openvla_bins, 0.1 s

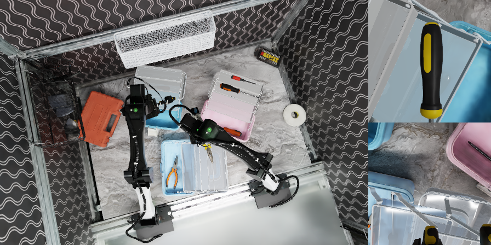R 67 58 1065, -5 11 99, 97 -24 7, 12. L -137 -83 1108, 26 -18 95, 32 94 9, 3. Camera 1246, 0 -17 -98

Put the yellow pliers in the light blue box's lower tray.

121 138 128 126 128 134 0 128 128 128 128 128 128 0
